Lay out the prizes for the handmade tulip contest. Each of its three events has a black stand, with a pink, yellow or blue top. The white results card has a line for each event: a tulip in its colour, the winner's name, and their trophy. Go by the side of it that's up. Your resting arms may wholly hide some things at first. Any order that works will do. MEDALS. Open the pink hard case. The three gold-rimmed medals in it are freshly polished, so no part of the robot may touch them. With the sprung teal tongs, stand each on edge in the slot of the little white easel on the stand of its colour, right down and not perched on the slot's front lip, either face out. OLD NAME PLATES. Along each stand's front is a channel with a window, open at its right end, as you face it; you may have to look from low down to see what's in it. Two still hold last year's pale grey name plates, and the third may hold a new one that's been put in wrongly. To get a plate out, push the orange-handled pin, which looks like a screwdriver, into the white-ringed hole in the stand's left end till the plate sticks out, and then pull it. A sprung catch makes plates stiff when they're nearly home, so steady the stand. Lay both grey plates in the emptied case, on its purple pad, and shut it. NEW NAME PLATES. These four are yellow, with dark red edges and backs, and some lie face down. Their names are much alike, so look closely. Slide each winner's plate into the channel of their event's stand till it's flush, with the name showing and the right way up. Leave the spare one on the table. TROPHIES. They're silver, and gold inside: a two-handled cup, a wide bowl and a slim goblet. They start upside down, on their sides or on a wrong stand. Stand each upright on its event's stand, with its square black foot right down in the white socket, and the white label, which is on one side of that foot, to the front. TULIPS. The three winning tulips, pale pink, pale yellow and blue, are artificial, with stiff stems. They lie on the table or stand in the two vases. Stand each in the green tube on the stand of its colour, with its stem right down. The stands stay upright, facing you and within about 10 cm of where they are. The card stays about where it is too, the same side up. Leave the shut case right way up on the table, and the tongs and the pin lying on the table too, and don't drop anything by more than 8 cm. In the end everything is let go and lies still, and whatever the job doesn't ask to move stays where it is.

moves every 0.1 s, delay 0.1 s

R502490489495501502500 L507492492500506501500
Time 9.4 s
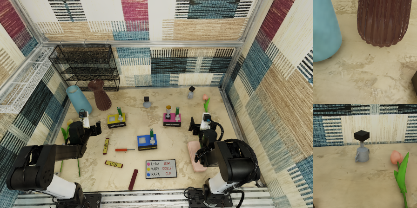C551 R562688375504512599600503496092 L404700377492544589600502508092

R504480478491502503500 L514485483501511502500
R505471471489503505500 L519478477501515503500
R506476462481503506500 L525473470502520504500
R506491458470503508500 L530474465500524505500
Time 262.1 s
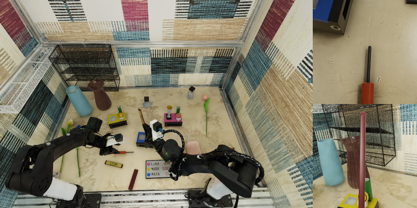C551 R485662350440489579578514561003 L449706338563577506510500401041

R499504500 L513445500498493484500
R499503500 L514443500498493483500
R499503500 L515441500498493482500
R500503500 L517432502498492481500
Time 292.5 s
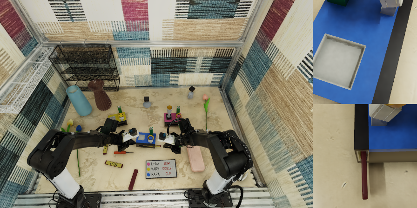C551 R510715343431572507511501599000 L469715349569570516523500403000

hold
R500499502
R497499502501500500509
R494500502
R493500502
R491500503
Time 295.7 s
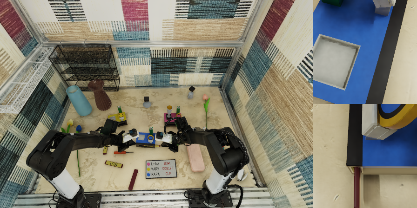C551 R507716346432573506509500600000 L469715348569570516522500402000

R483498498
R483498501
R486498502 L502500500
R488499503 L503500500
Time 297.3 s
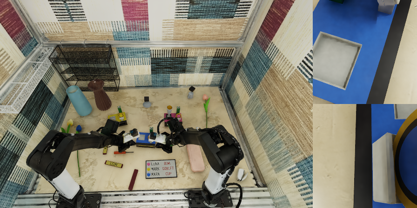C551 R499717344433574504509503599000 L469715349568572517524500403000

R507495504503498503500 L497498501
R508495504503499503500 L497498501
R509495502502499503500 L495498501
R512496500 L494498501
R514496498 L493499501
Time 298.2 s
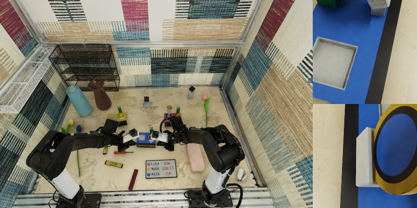C551 R501715347430571507508498600000 L469714348570569515521500402000

R513501489497500499500 L490502501
R512502488496500499500 L491502502
R512502489496501499500 L492502501
R512502489496501499500 L495502499
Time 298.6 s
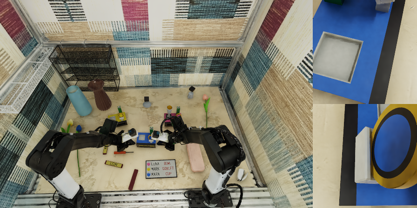C551 R502715347430571507507497600000 L468714349570570516522500402000

R510502490496501499500 L498501499
R506502493497500499500
R503502496
R502502498
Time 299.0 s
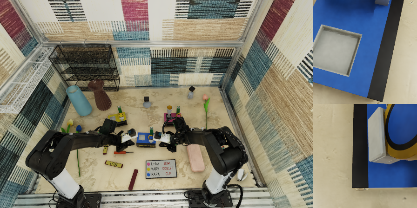C551 R504715345430572505508500600000 L467715348569570515522499402000

L500499502
hold
hold
L500499502
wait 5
L490491500499496501540
L481482500499493501540
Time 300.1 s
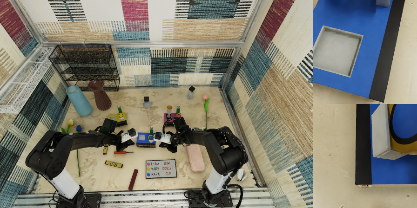C551 R505715345431572505508501600000 L467714349569570515522499402016

L479470499496487503526
L481465495493482505500
L482471491489478506500
L480477491487475507500
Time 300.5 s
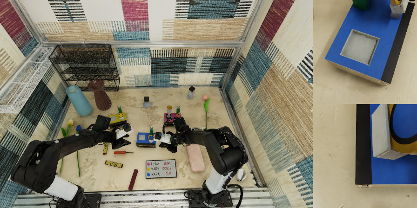C551 R505715345431572505508501600000 L461702350567570524534501406041

L476490490486474508500
L473498490485473508500
L469505491486472508500
L468508492487472508500
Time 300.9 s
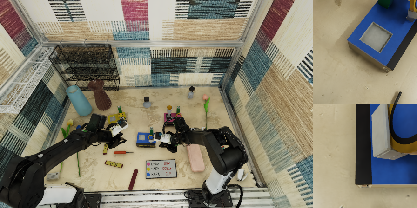C551 R505715345431572505508501600000 L454695348555577533558494418041

L467512492488472508500
L465517491488472508500
L463523490488471508500
L462528487488471508500
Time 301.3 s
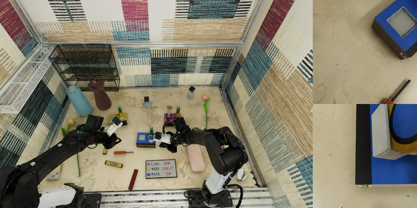C551 R505715345431572505508501600000 L447695347543582538574492433041

L463530487488471508500
L464529488489471508500
L473522492492479506500
L475520492492480506500
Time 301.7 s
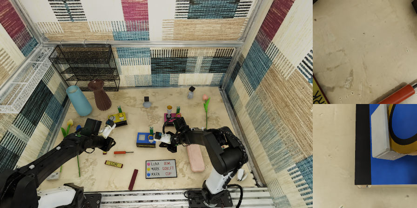C551 R505715345430572505508501600000 L438701345528588539589492455041

L477519492493481506500
L478520491492481506500
L479522490492481506500
L481521490492482506500
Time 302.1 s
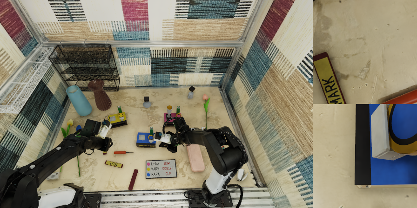C551 R505715345430572505508500600000 L433703345519590540596493472041

L482521489492484506500
L484520489492485506500
L484519489491484507500
L484519489490481507500
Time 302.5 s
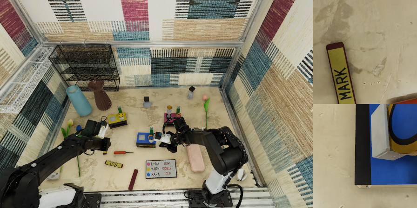C551 R505715345430572505508500600000 L430705344512592538599494484041

L485516490491482507500
L489510493494487506500
L492505497497491505500
L494504498498495504500
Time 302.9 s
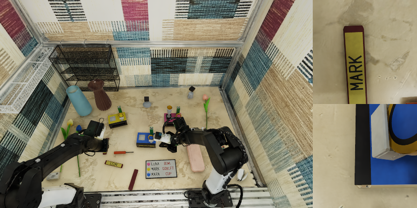C551 R505715345430572505508500600000 L427709342504594533600496499041

L495505498498497504500
L495505498498498504500
L495505498498498504500
L496504498498498503500
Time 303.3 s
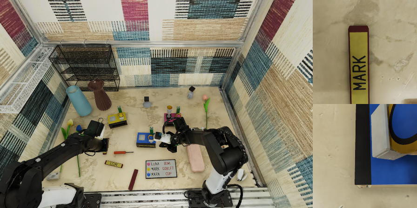C551 R505715345430572505508501600000 L427709342502595532600498501041

L498502499
hold
hold
hold
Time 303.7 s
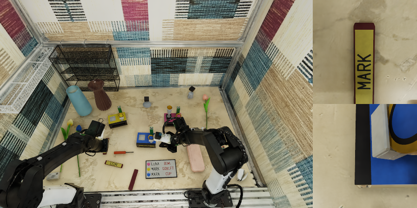C551 R505715345430572505508501600000 L426710342499595531600500503041

hold
L500510506
L500520513
L501522515
L502519516503501498500
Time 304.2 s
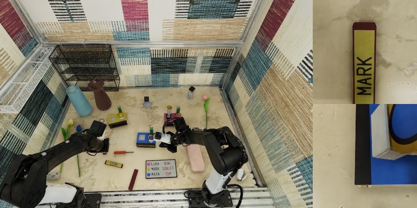C551 R505715345430572505508501600000 L426714342498596528600501503041

L501513513504501498500
L500513509504501498500
L500515503
L499516499
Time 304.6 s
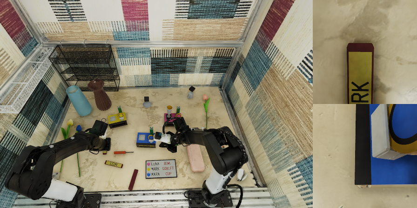C551 R505715345430572505508501600000 L427717346498595531600501503041

L499512499
L499508499
L499506499
L499506498
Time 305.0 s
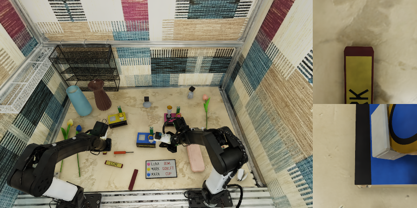C551 R505715345430572505508501600000 L427720347499595531600500503041

L498506496
L498506496
L499505496
L500504496
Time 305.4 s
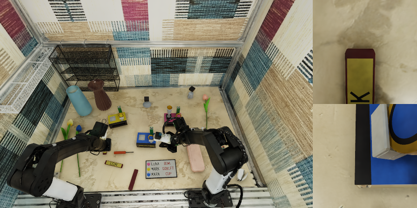C551 R505715345430572505508501600000 L426720347499595532600500503041

L500504496
L499504496
L499504496498500500460
L499504495498500500460
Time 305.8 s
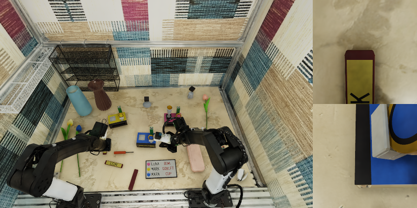C551 R505715345430572505508501600000 L426720347499594533600500502031

L500502494497500500480
L501501494497500500480
L500501494497500500480
R498476500495501500532 L501489494498501500490
R497453500490503500532 L502476493498502501490
R495438501488503500521 L506473493501506502490
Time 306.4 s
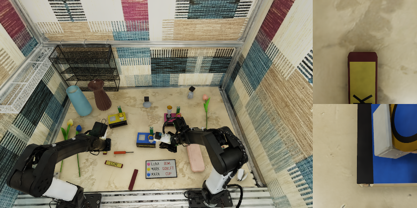C551 R505714345431573503508503600020 L426720347499595532600500502021

R494433500488503501500 L511472498505510503490
R497442492485503500500 L514476501508513504490
R500464486485502499500 L511482502506511504490
R500465485484502499500 L509484502507511505490
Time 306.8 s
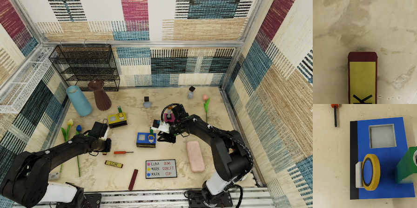C551 R502695348430572499511512599031 L430714345502593536600501492021

R497459486484503500500 L508485501508511506490
R493448491485503501500 L511483500509513506490
R494458492488502501500 L508484502508510505490
R495461490484502500500 L509483504509511505490
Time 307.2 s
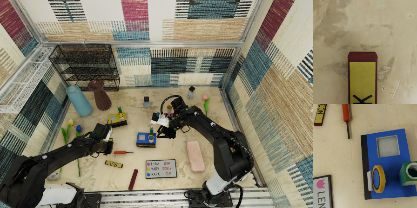C551 R501684349430571495513520597031 L432712344502592539598505481021

R494463488480503499500 L511483504511512505490
R491459490478503499500 L513482503512514505490
R488459490475504500500 L516479504514517505490
R486463487471505499500 L518476505515519506490
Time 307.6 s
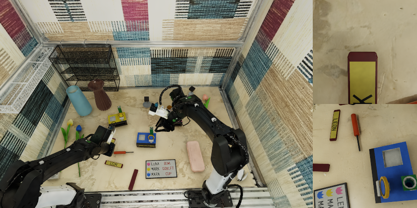C551 R499673350429570488517533593031 L435710342504590544594511469021

R486481485468505499500 L521475505516521507490
R486496484467505499500 L522474505517522507490
R490516485469505499500 L520475505516520506490
R492527489473505500500 L518476505515518506490
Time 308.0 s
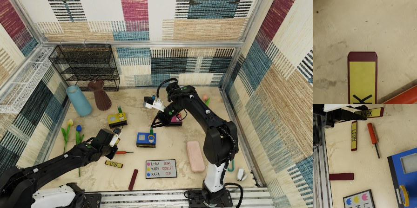C551 R495669350428565475522555581031 L441706341510585552584520450021

R493530491478504501500 L516477506514515505490
R495519493485503501500 L518477505515517505490
R495506496492502502500 L520475504516519505490
R496496497497501502500 L523473503516521505490
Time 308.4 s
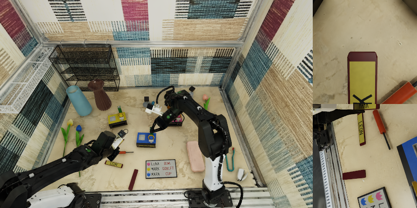C551 R494679348428560464526570566031 L446703341515581557572530438021

R497494497 L525471503517523504490
R498494496 L525471503517523504490
R498495496 L526472501517524504490
R499495496 L528472500517524504490
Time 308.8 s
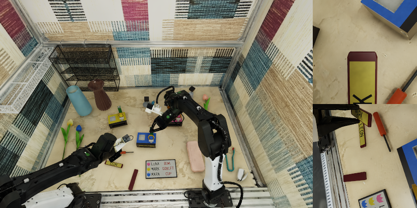C551 R493679349427559465525571566031 L451699340524575562555542428021

R499496497 L529471500517525504490
R500496497 L529470500517525503490
R500497497 L529469499517525503490
R500497498 L524473500513518500490
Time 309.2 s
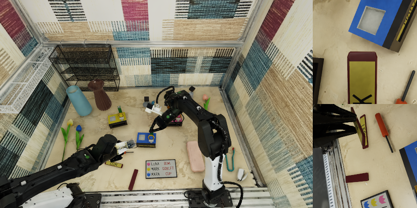C551 R493679348427558464525572565031 L457695339533570563533555423021

R500498498 L523474499513517500490
R500498499 L522474500512516499490
R500498499 L523473500512517499490
R500498499 L519474501510513497490
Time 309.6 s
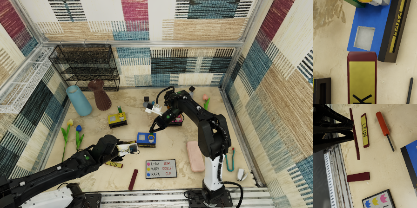C551 R493678348427558464525573564031 L462692338541567562515562423021

R500498500 L519474501509511497490
R500498500 L519473501509511496490
R500498500 L520472501510511496490
L520470501510511496490
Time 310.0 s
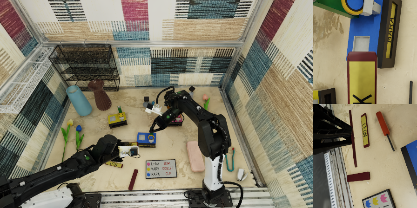C551 R493678348427558464525573564031 L464692337544566561507565424021

L521469501510511496490
L519470502509509495490
L517470504508507494490
L515471505507505493490
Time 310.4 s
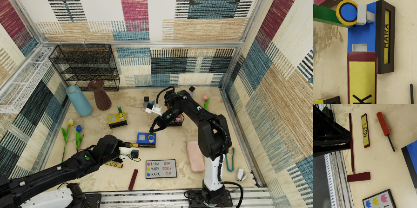C551 R493678348427558464525572564031 L465691336547565559498568427021

L514471505506503492490
L514472505506502492490
L514472505506502492490
L511475504505502493490
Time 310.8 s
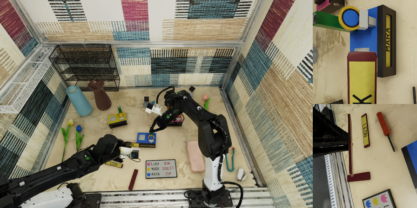C551 R493678348427558464525572564031 L467688337550562560498570429021

L507483502503501495490
L503492500
hold
L500502499
